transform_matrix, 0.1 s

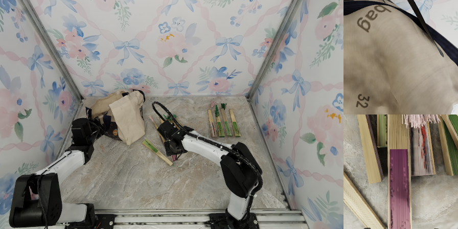R 307 -59 81, 32 5 -94, 21 -98 2, 51. L 426 330 178, 94 10 -33, 25 47 85, 7. Camera -120 -40 889, 63 0 -78, -1 -100 0
right matrix: 0.922 0.211 0.324 0.307 0.205 -0.977 0.054 -0.059 0.328 0.017 -0.945 0.081; gripper: 0.051
left matrix: -0.240 0.246 0.939 0.426 0.876 0.472 0.100 0.330 -0.419 0.846 -0.329 0.178; gripper: 0.007

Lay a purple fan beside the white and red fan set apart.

right matrix: 0.920 0.227 0.318 0.317 0.217 -0.974 0.069 -0.054 0.325 0.006 -0.946 0.049
left matrix: -0.239 0.244 0.940 0.426 0.876 0.473 0.100 0.330 -0.420 0.847 -0.327 0.178; gripper: 0.000
